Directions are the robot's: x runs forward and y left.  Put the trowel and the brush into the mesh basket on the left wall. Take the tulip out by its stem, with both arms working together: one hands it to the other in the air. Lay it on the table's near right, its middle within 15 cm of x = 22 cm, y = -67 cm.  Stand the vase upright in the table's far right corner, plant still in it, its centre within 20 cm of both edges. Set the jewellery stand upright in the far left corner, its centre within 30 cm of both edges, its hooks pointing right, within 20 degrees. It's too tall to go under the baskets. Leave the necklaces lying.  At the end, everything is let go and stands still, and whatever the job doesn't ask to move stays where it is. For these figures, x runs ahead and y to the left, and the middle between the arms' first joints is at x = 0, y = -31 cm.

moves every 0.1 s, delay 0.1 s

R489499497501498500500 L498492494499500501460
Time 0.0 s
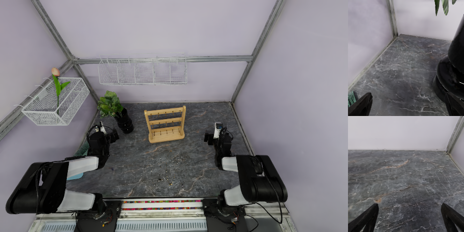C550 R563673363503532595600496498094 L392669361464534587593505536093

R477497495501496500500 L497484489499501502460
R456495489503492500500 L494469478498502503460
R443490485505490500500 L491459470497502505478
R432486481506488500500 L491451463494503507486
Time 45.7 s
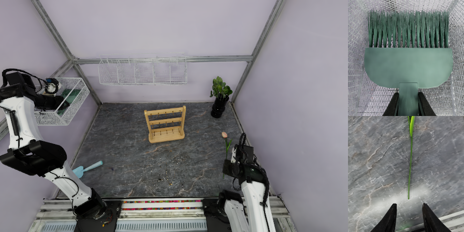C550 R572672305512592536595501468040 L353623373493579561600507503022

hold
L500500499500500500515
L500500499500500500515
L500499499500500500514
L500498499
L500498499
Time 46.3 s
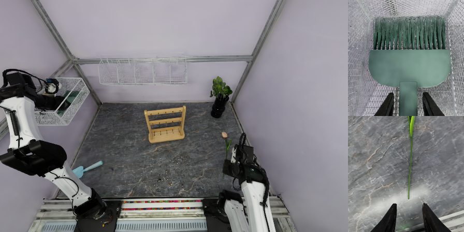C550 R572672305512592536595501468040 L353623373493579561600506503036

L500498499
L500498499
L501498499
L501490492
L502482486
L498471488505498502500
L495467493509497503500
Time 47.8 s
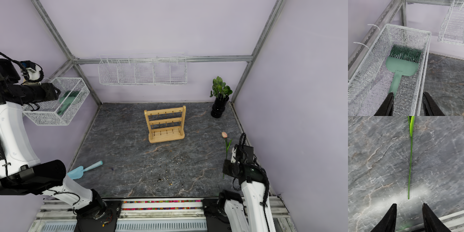C550 R572672305512592536595501468040 L368591361476559577595501530036

L535528464501461485500
L523544465498459485500
L508565463494456487500
L500575462493453489500
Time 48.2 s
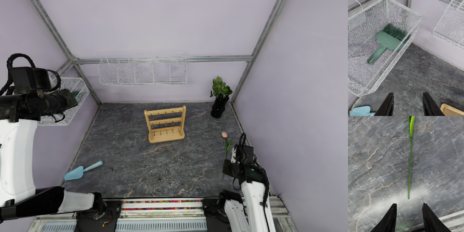C550 R572672305512592536595501468040 L387597350466564569583486554036

L492584460492453493500
L489584460493453496500
L484584461493454499500
L483582463494455501500
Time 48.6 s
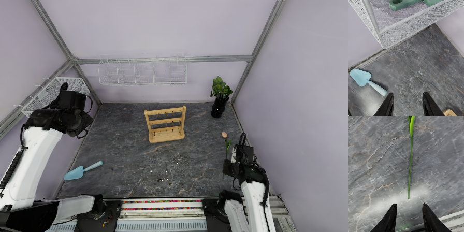C550 R572672305512592536595501468040 L389625338451576543553487584036

L482582464494456503500
L483583465493458504500
L484583467493460506500
L485581468493462507500
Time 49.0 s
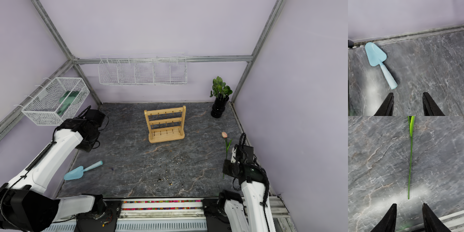C550 R572672305512592536595501468040 L386652327442580513514494599036

L486568471495467509500
L486557474497471509500
L488540480498479509500
L489529483498484509500
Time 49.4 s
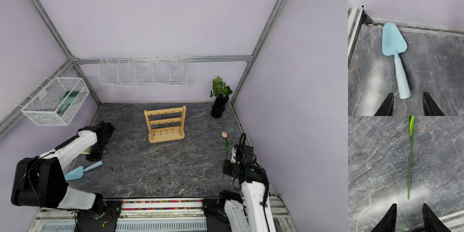C550 R572672305512592536595501468040 L384674319440580489482500598036

L491516487497491508500
L492509488495495507500
L492504488494498506500
L492503487492499506500
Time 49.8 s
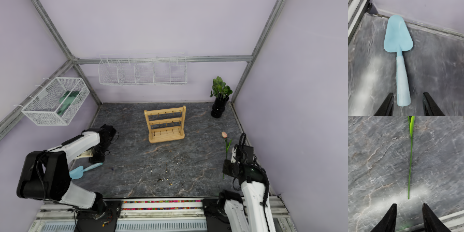C550 R572672305512592536595501468040 L384679318440579486471495596036

L492503486491500506500
L493502486491501506500
L493501486491501505500
L495499489493501504500
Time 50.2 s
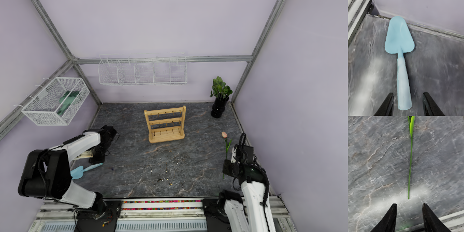C550 R572672305512592536595501468040 L383680317439577484471496596036

L497498493495501503500
L498499495497500501500
L499499497
hold
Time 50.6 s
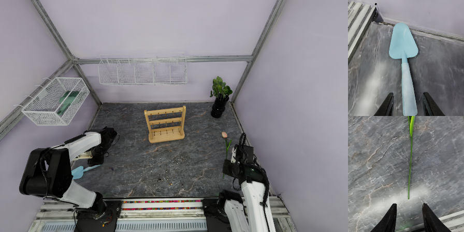C550 R572672305512592536595501468040 L382680315436575481471500596036

hold
hold
hold
L496511499500500500521
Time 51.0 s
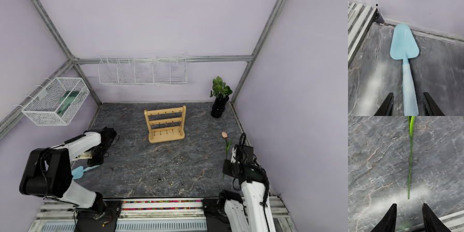C550 R572672305512592536595501468040 L382680315436575480471501596036

L492521498500499500521
L487534497501499500511
L484541502
L486536507505501500500
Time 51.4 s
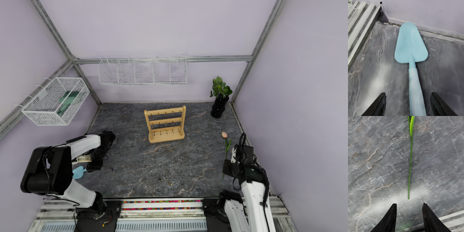C550 R572672305512592536595501468040 L379686310437574475468505595056

L488528512506501500500
L493516516507502500500
L496508515506502500500
L498504512505502501500
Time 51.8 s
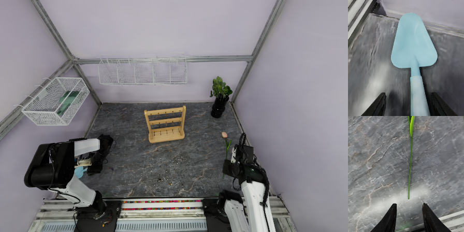C550 R572672305512592536595501468040 L376694310438574475467504594056

L499502509503502501500
L499502508503502501500
L500502507
L500502505
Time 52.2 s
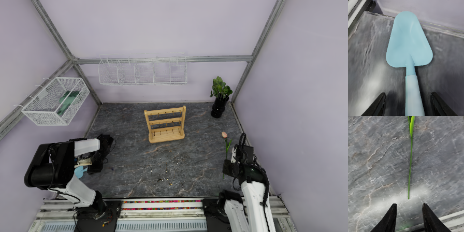C550 R572672305512592536595501468040 L375695311437575478468501595056

L500501504
L500500502
L501500501
hold
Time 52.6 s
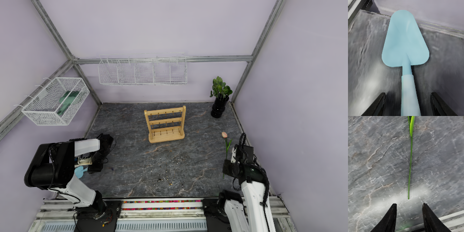C550 R572672305512592536595501468040 L375695312437575479469500595056

hold
hold
L500500500499499500460
L500500500499499500460
L500500500500500500462
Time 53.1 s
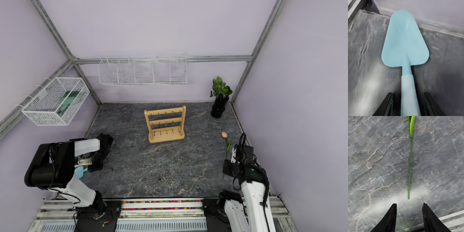C550 R572672305512592536595501468040 L375695312437575479469500595029

L500498501501500500481
L500498501501500499482
L500498501501499499482
L501498501501500499482
L501498502
L501498501
L501498501
L501499501
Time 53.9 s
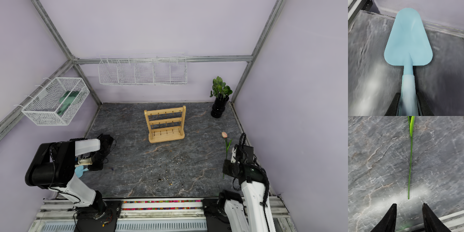C550 R572672305512592536595501468040 L375695312437574479469500595019

hold
hold
hold
hold
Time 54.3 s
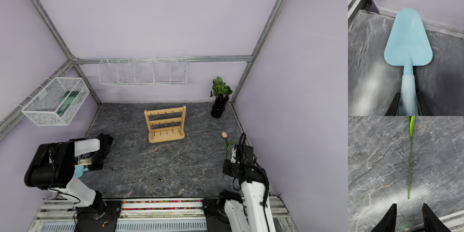C550 R572672305512592536595501468040 L375695312437575479469500595019

hold
hold
L503489500
L505479500
L511462506498507499490
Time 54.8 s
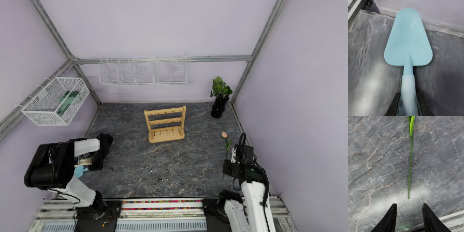C550 R572672305512592536595501468040 L376694312437575479469501595019

L515452510496515497490
L520446514493525495490
L521446514489533493490
L521448515487538493490
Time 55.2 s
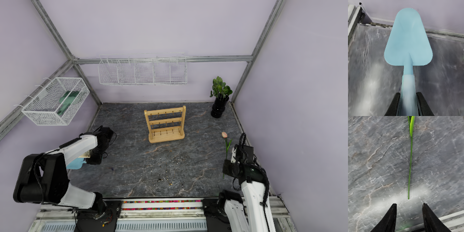C550 R572672305512592536595501468040 L381678319437577492485499599019

L521451517486540494490
L522453518487542495490
L523454520488543496490
L522453521490544498490
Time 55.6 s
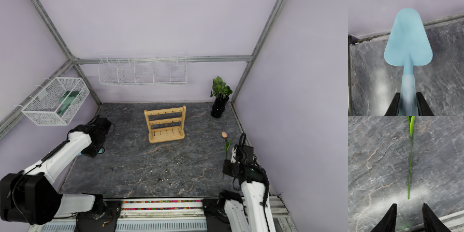C550 R572672305512592536595501468040 L387661325442581510524506597019

L522452523493545498490
L522451524495545500490
L522449526497545501490
L519444529499546504490
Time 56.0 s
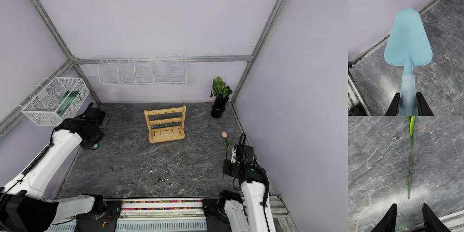C550 R572672305512592536595501468040 L393644332452583528562510578019

L516440531502546505490
L507432533506543509490
L498425536509540512490
L485423538512535515490
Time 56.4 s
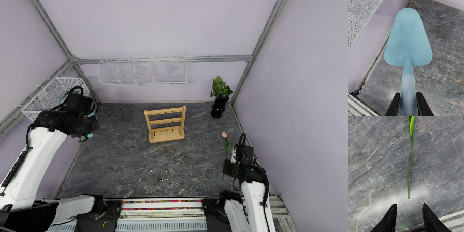C550 R572672305512592536595501468040 L397624339465580548588512545019

L478425541513531517490
L464436542511524517490
L455441544511519517490
L442455544509514515490
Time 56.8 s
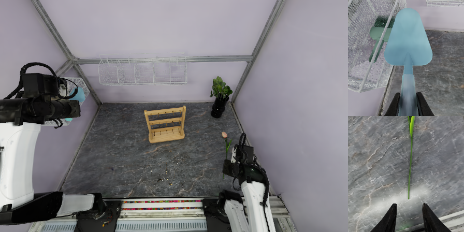C550 R572672305512592536595501468040 L387600347468568565595521525019

L435466543507512514490
L437485541503512511490
L442498540501512508490
L455519536495513504490
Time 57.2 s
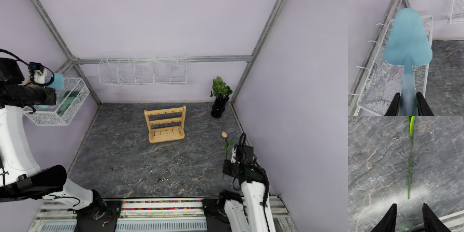C550 R572672305512592536595501468040 L365591356463562569592532521019

L463532533492514501490
L473543530489513498490
L478549528488512496490
L484544524491509496490
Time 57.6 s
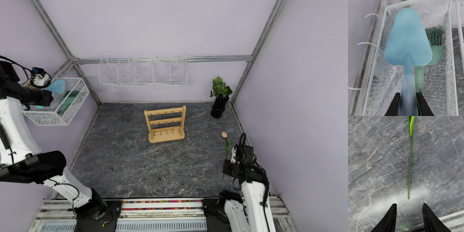C550 R572672305512592536595501468040 L353602362470572563594533507019

L486539521493506497490
L489525517498504498490
L490516516502502500490
L491512516504501500490
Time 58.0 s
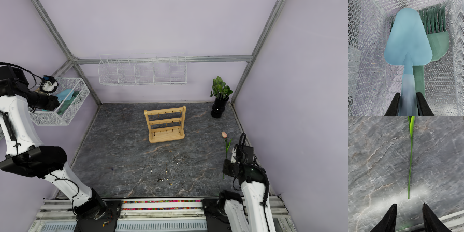C550 R572672305512592536595501468040 L351613364476580555595530498019

L491506515506501501490
L492497512507501502490
L493496511506501501490
L493496511506500501490
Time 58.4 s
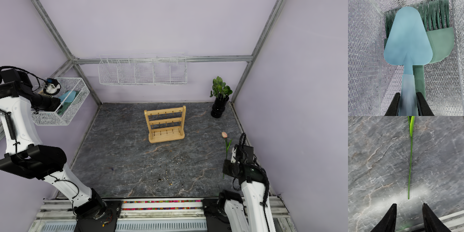C550 R572672305512592536595501468040 L351618365477581554596529497019

L493496510506500501490
L493496510506500501490
L493496510505500501490
L494495509505500501490
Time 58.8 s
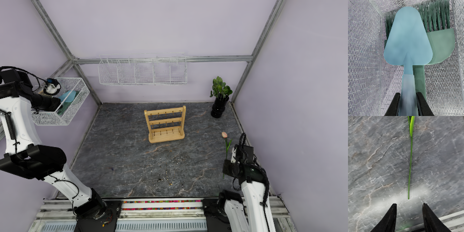C550 R572672305512592536595501468040 L350618366477580555596529497019

L495495508504500501490
L496496508504500501490
L497498506
L498499504
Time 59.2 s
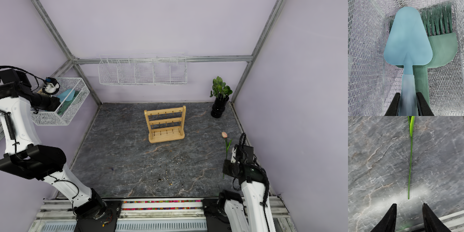C550 R572672305512592536595501468040 L349617367477578557595530498019

L499501502
L500503500
L500503500
L500503500
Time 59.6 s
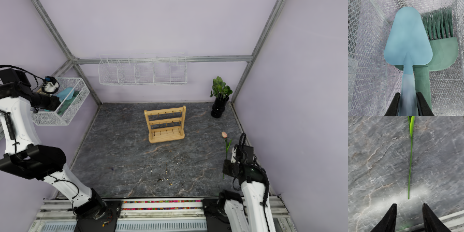C550 R572672305512592536595501468040 L349616368476577559595531498019

L500502499
L500502499
L500502500
L500502500
L500502499
L500502499
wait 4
L500501500499500500518
L500501500499500500518
L500500500500500500516
hold
L501497500
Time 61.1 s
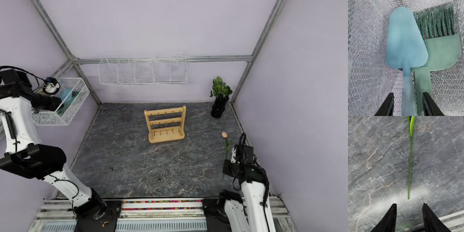C550 R572672305512592536595501468040 L349618368477578558595530498035

L501497500
L501497500
L500497500
L501492499
L501488499
L503471501507502503500
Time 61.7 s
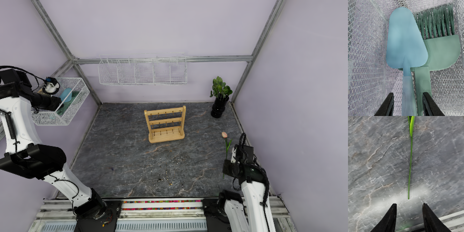C550 R572672305512592536595501468040 L349616368476578558595530498036

L504462503512503505500
L513455503516506508500
L521442502521508512500
L537435499523511517500
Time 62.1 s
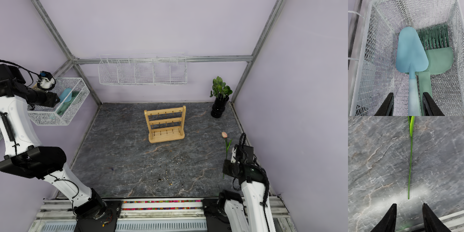C550 R572672305512592536595501468040 L349608369474571565594534500036

L549433500524513521500
L561452502520515522500
L562471503516514523500
L563494502512513525500
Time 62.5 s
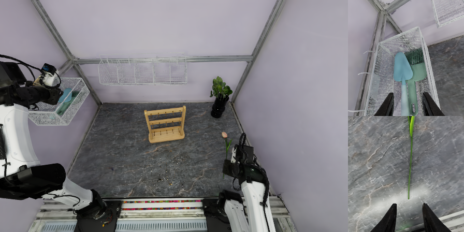C550 R572672305512592536595501468040 L367594367476554581587548494036

L564506502511513526500
L565514499512513527500
L564514498515512527500
L563515496517511526500
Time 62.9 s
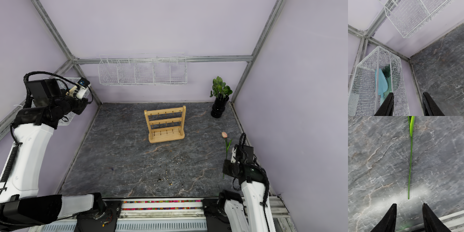C550 R572672305512592536595501468040 L393604365483547587573565479036

L562515496519511524500
L561515495520510523500
L560516493521510521500
L560516491522510519500
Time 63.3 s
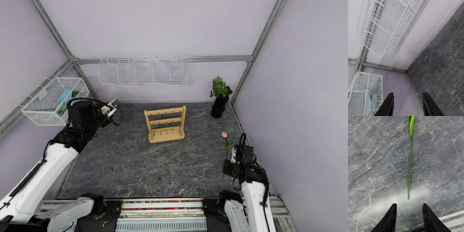C550 R572672305512592536595501468040 L418619362492536593550582472036

L559516489523510517500
L560515486523510516500
L560514484523510514500
L561517483521510513500
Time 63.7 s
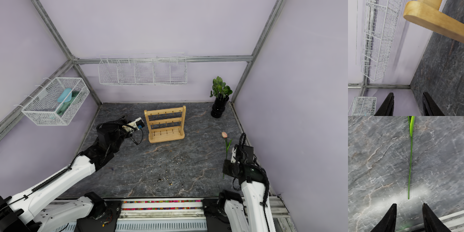C550 R572672305512592536595501468040 L441633356505524597528593476036

L560521482520509512500
L559520480519509511500
L557519480519510510500
L549512485518508507500
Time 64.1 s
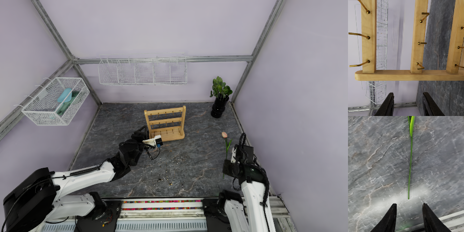C550 R572672305512592536595501468040 L464649349519515597507598483036

L542507490516507504500
L530497501514504501500
L523491511512502499500
L517483518510500496500
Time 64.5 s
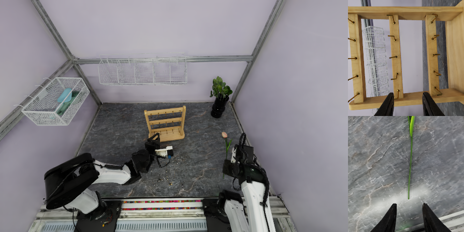C550 R572672305512592536595501468040 L478658346528509596495600492036

L512482521507500496500
L505486515505500497500
L502491508503500498500
L503496502
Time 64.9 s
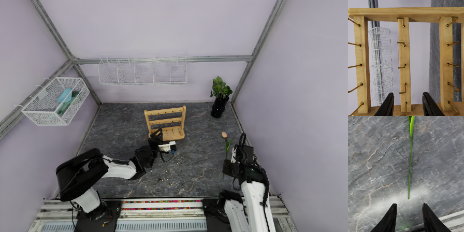C550 R572672305512592536595501468040 L481654352527503596498600498036

L503498501
L503498501
L503498501
L503498501
L502497501
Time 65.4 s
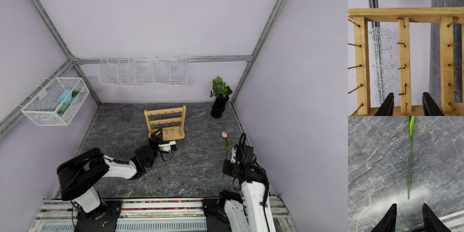C550 R572672305512592536595501468040 L481654352528502596498600498036

L501497500
hold
hold
hold
